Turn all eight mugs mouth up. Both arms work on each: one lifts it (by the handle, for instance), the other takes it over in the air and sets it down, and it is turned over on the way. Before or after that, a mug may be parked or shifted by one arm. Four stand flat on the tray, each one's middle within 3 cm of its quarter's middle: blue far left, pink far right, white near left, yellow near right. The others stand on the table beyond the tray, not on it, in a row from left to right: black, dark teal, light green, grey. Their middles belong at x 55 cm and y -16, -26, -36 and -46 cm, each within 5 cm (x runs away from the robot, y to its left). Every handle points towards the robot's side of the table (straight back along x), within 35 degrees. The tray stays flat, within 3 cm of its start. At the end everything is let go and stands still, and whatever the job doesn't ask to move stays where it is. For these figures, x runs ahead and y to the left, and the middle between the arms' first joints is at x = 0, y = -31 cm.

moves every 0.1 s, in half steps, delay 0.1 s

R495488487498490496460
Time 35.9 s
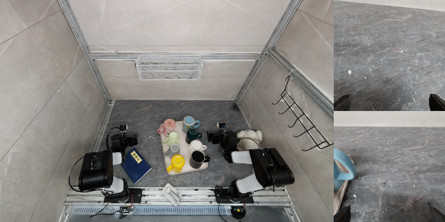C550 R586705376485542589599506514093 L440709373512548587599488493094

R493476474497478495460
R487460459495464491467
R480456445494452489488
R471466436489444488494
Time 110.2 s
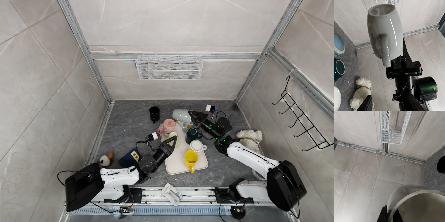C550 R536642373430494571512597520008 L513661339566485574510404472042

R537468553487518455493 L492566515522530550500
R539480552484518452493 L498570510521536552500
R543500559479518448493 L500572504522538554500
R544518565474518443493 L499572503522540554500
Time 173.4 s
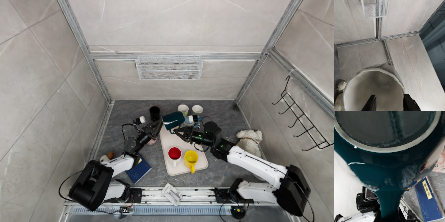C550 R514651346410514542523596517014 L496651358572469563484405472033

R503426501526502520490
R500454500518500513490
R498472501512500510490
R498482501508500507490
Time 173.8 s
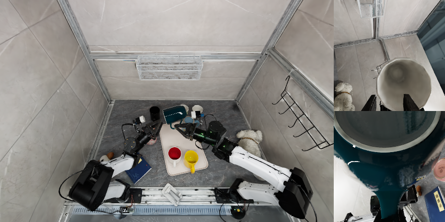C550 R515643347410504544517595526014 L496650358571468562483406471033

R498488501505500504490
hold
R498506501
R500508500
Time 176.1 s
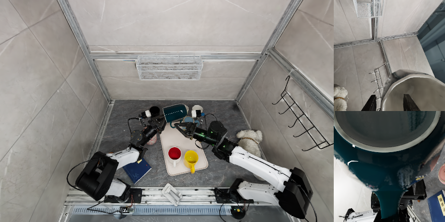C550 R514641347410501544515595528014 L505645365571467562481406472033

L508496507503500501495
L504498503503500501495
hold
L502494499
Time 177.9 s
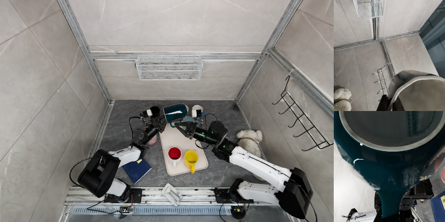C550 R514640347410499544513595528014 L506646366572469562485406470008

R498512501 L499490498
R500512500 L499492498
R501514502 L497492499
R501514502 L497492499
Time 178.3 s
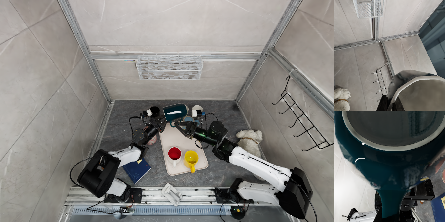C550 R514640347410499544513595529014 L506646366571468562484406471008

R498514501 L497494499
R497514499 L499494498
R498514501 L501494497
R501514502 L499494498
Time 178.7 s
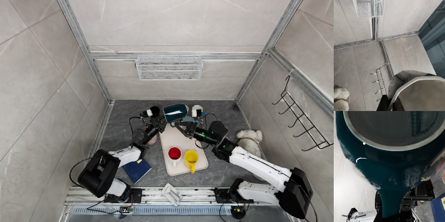C550 R514639347410498544513595529014 L506646366571468562483406471008

R498516501 L499494498
R497516499495498496490 L499496498
R497516499 L499496498
R500516500 L499496498
R497516499 L499496498
R497516499 L499496498
R497516499 L499496498
R499516498496498497529 L499496498
R499514498496498497529 L500496500
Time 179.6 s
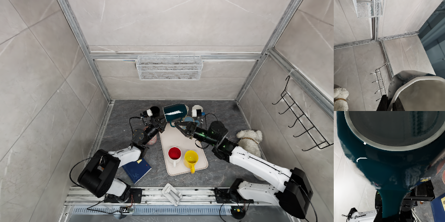C550 R514639346410499544514594532019 L506646366572468562481405473008

R500512500491500500522 L498494501
R499496503487500509500 L496492502511492508493
R499496503485502510500 L495492503513490507493
R499496503485502510500 L495492503513490507493
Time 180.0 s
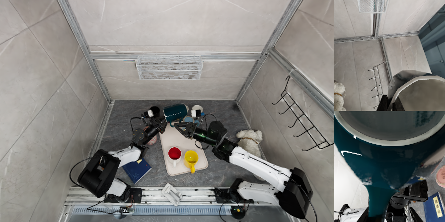C550 R514642346410502543518592534042 L507646366573469561478405477008

R527492490489500508500 L495492503513492507493
R554488478491500505500 L496492500512494505493
R576486469503492496500 L495492512507496512493
R585480468512486489500 L490490524501496520493
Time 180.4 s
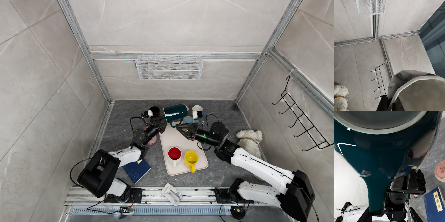C550 R520644344409505542519594530042 L507646366572468561482406473008

R562478481526478484500 L492486545496498531493
R534478482534468482500 L501502561489500542493
R516474487538462482500 L513526575478504552493
R512462496543462484500 L517548579469506557493
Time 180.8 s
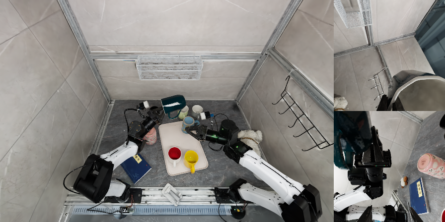C550 R529649344407516533528589536042 L503631374571469563492407464008

R513460500548462484500 L520564580466506559493
R514464501548464484500 L520576580464506560493
R516472505548464484500 L521590582460506562493
R518478508545466483500 L515600580458506561493
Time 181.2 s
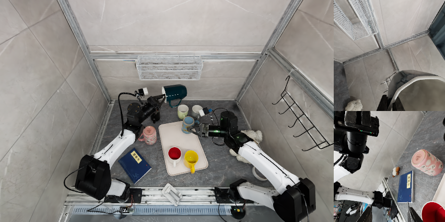C550 R532650346405524519530579553042 L503624385573486566513407467008

R520482512543468484500 L512602573458506561493
R520486512542470485500 L508602566459506560493
R521490514540470486500 L508604557460508562493
R520494516538472487500 L505608552460506562493
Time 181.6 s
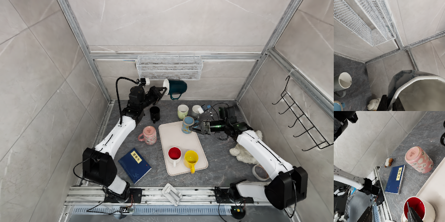C550 R535653350406532509529568567042 L503624397572509569536410475008

R522498520537472485500 L499618546460506562493
R525502521537474485500 L495626541460504565493
R527506526537472485500 L492640532458504565493
R529510530537472485500 L490646524458504565493
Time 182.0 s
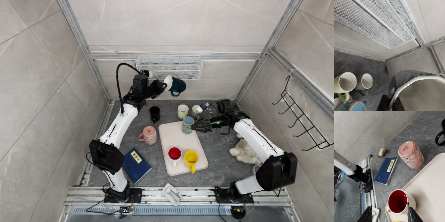C550 R539657354409541501526557578042 L502627406564531570559421481008

R534518539538472482500 L490656510456504566493
R538528546538472478500 L490660503456504566493
R542536550539472475500 L492662493457506564493
R544540553541472474500 L493662483458506561493
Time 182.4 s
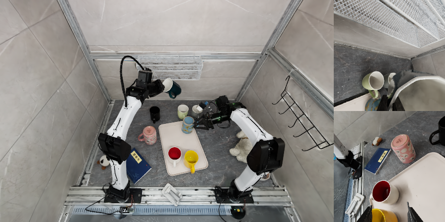C550 R544664362413549495519543589042 L499638411548553569579440491008

R537530539532476479500 L495644478463508549493
R537530544532478479500 L494638476465506546493
R540532549532478479500 L493632479468506546493
R538530550528480481500 L496624480468506542493
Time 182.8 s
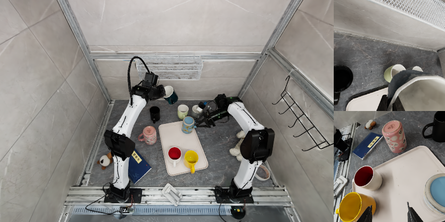C550 R549671369419558491510529595042 L497649410534567566591458496008

R540538554527482479500 L500636487466506543493
R541540555526480477500 L500646491465506546493
R541536555526482477500 L500644491466506543493
R543538559524482478500 L503648496467504540493
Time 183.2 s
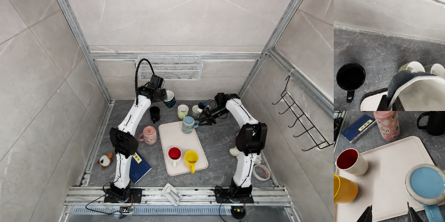C550 R555679377426566490502518598042 L497659412521575563597474499008

R543540556524484478500 L505650502468504537493
R541538555523484479500 L506646508470504537493
R534528543518488483500 L505628502471504531493
R530520539517490484500 L502622495472506524493
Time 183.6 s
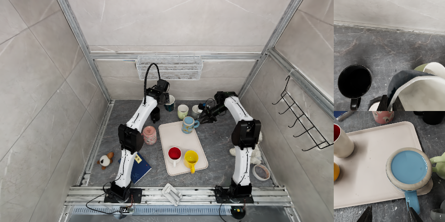C550 R560687385432573490494508599042 L498672418509579561599487501008

R526516532513492486500 L501612488472506519493
R523512531513494486500 L501604488474506516493
R522512529510496488500 L502606490475506513493
R519508524509498491500 L503604489474506511493
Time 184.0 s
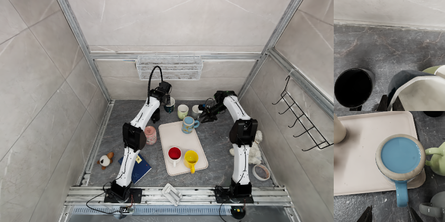C550 R563690389436577490489503599042 L499677420506580560600492501008

R517504523507500492500 L504600486474506511493
R517502518507500492500 L503600485474506511493
R514502522507500492500 L503598485474506511493
R515502519505500493500 L503590485476506510493
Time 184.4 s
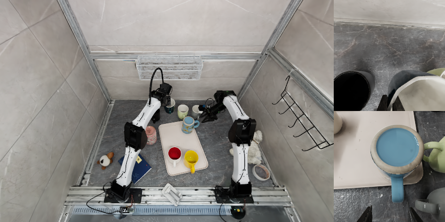C550 R564692391438578491486501599042 L499682421505581559600493501008

R515504519505502493500 L503588485476506510493
R513502516503502494500 L502584483476506510493
R511498512504504495500 L500578479478506510493
R508494511504504495500 L498574476477506508493
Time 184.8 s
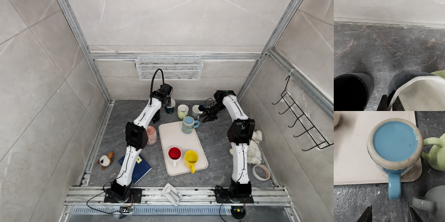C550 R565693392440579491485500599042 L500684423505581559600493501008

R508494511503504496500 L498572474475506509493
R508494511503506496500 L497576470473506510493
R508492511503506496500 L499576469473506510493
R507494510503506496500 L497572470475506509493
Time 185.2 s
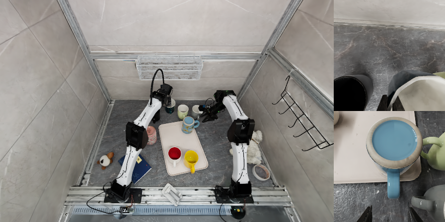C550 R566693392440580491485500599042 L500685423504581558600494501008

R505494509 L497560472479504507493
R501494506 L498542476482504505493
R499494507 L499522485490502503493
R498494505 L501506493
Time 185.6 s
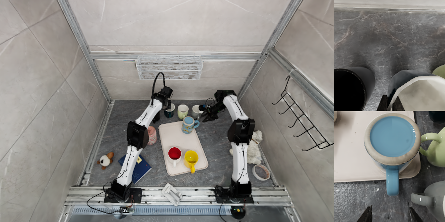C550 R566693393441580492487500599042 L499694420502587550600497500008

R497494504 L502492499
R498496501 L503490501
R497496499 L503490501
R499496498 L503490501
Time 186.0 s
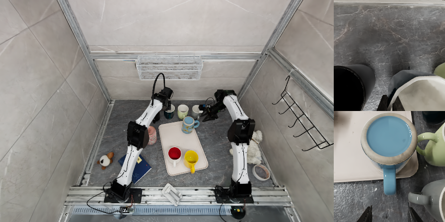C550 R566693394441580493487499599042 L499694419502587549600498499008

R499496498 L501492502
R498496496 L501492502
R498496496 L499490503
R501496497 L499492503
R501496497 L498492501
R499496498 L499492503
R498496496 L498492501
R499496498 L498492501
R487510498 L500508500
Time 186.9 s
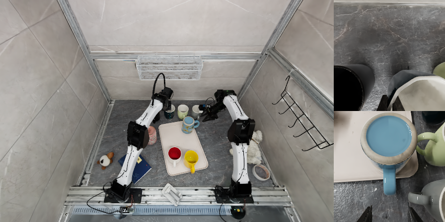C550 R566693393441580493487499599042 L499694419503587549600498499008

R478522498 L499520498
R472530499 L500524496
R471526504 L501508497
R472522511 L504496503507500496493
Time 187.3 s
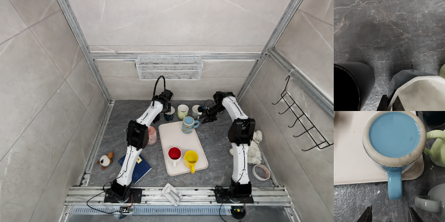C550 R564697391441580491487501599042 L499699418502587549600498499008

R478516510505500502500 L504498503
R482514509 L503500501
R481512508
R480510506 L501502497
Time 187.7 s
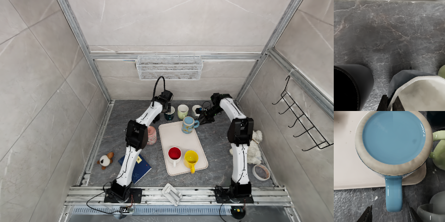C550 R562701392441581492487500599042 L499699419503586551600497499008

R480510504 L500504496
R480508504 L500506496
R485504506 L501506493
R488500507 L501506493
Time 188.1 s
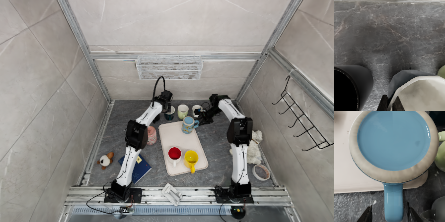C550 R560703392441581492487500599042 L499699419503586551600497499008

R491498505 L501506493
R492498502 L499506494
R492498502 L501506493
R492498502 L499506494
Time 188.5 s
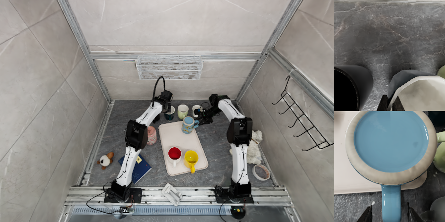C550 R560703392441581493487499599042 L499699419503586552600497499008

R492496502 L499506494
R494496501 L499506494
R496496500 L500506496
R496498502 L500506496
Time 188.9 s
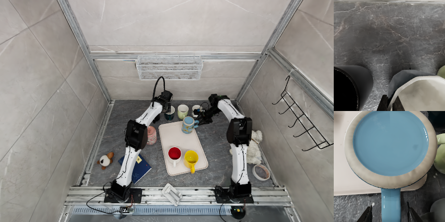C550 R559703392441581493487499599042 L499699419503585552600496499008

L500504496
L500504496
L500504496
R497498499498500501460 L500504496496500502527
R500498500500500500460 L500504496496500502527
R500498500500500500479 L500504496496500502520
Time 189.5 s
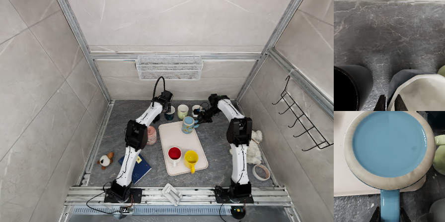C550 R559703392441580493487499599019 L500699419503586551600497500033

R500498500500500500482 L497504499
R500498500500500500482 L495506503
R500498500500500500482 L493506504
R494490497 L496494500
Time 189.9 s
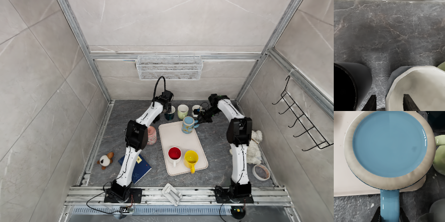C550 R559703392441580493487499599019 L500698418503586551600497499033

R488478495 L497478495
R484472483498506501490 L498450488500502500500
R483464473498510501490 L496434480499500498500
R487466471499510503490 L493444479
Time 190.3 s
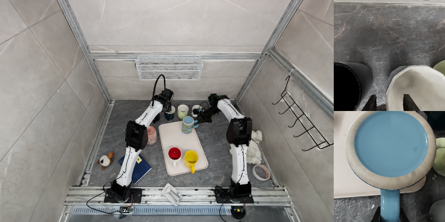C550 R558702391442581493489501599019 L500693417503586551600497499033

R491462466502516504490 L495438469502502490500
R493460465506524506490 L496438459503504480500
R493456456505532509490 L498444454504504473500
R488450456508536511490 L504448464510504468500
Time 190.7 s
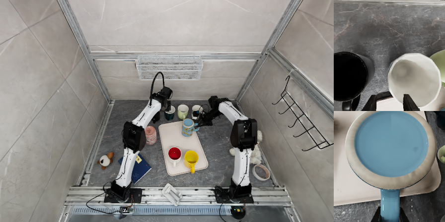C550 R558699381442582495499505600019 L499685410509587549600491498033

R483444459510542515490 L506462472513504464500
R483444459508544519490 L505474475512504462500
R480444458506548524490 L507474474513504457500
R478442459505550527490 L510466472516506453500
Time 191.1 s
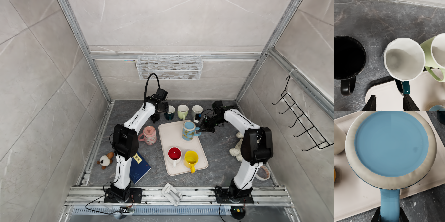C550 R557693368441580506519507598019 L498683403522583551597476497033

R474440464505550531490 L511458465518506449500
R471434468505550536490 L513450464519506447500
R469432476505548540490 L512448459519508447500
R468432478506546545490 L513448457520508444500
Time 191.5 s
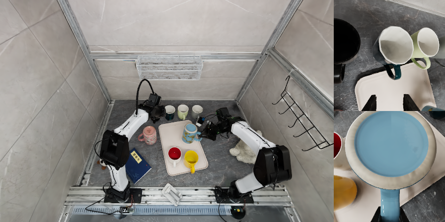C550 R556688356438576519543513589019 L498679395540574553589456494033

R463428486503542548490 L512450450518508445500
R460424489504540550490 L512452446518510445500
R460420497504536554490 L513448443520510444500
R460416501505534556490 L511446440520510444500
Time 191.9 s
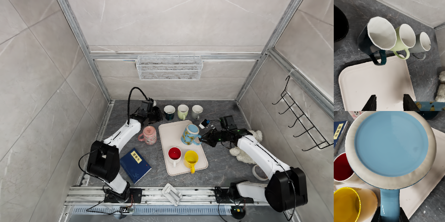C550 R553683348433568530560526576019 L497676384558560556576436491033

R460414505505532556490 L509446436520510444500
R458410511506530558490 L508444434520510444500
R457404516506526558490 L507442428520510444500
R458400523507524560490 L505442425518510445500
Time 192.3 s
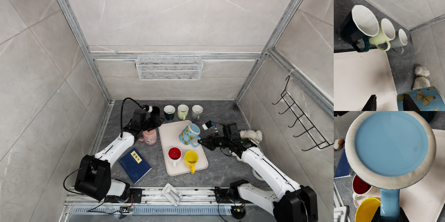C550 R550679343426557537566546560019 L497672372571541557557419486033

R456396528508522562490 L503442421518510445500
R457394530508520562490 L502440419519510447500
R467404531516512548490 L502452444517508459500
R466398534517510550490 L501452443518508461500
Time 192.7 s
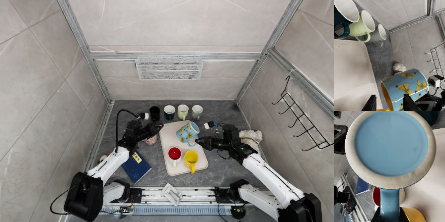C550 R545674342421545541561566545019 L497667360580520556536409481033

R466394534518510551490 L499452435517508459500
R469400530523508544490 L499466439513506466500
R467392531522508550490 L499458435514506463500
R468384533521508552490 L501454429517508459500
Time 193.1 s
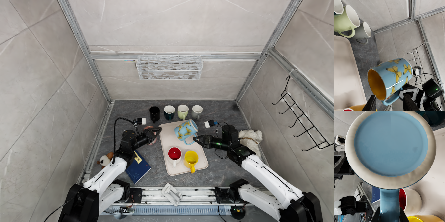C550 R541671343417537542552578535019 L496662352583504556521405477033

R472390533526506545490 L498466440513506468500
R469388532524504549490 L502452461513504466500
R467390531519504553490 L508438480515504460500
R466402521520504550490 L512444496513502464500
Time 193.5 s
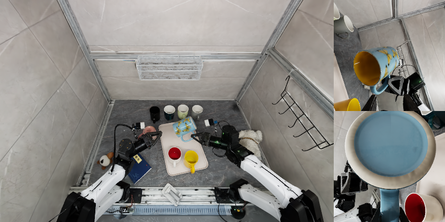C550 R537665345413525543539588527019 L497656344584488552503404472033

R470410511523504544490 L508452507510500472500
R477412508530504539490 L504452512511498478500
R484412513532508535490 L503452510512498484500
R489414517535510531490 L504452512513498486500
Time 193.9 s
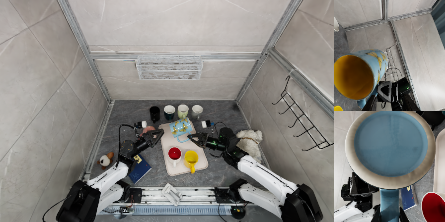C550 R533665343410518540528594520019 L499653346583480552494404473033

R492416518536510529490 L502458508512500489500
R493418517535510527490 L505466509510500490500
R496420518535510527490 L504470507509500491500
R495420516536510524490 L504470507509500491500
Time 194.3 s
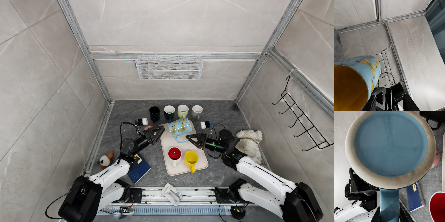C550 R531664342409515540523596518019 L500649348583476551490405472033

R496422518537510523490 L503474505510498493500
R500420521538510521490 L501480502509498495500
R502422521538510521490 L500484500507498496500
R503422523538510521490 L497486499507498496500
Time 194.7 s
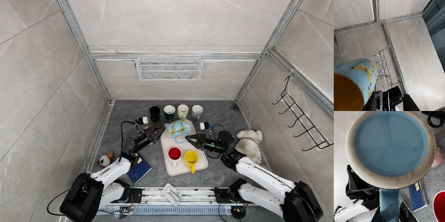C550 R530664341409513539521596517019 L501648349582474551489405471033

R503422523540510520490 L499486498507498496500
R503422523539510518490 L499488498507498496500
R503424519537510519490 L499488498505500497500
R503428514536508517490 L498492501
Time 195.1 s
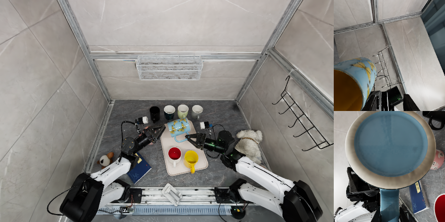C550 R530663342410511542521596519019 L501647349582472551487406469033

R503432510534504516490 L498496501
R500440504528502515490
R501450502523500513490
R500460500519500510490
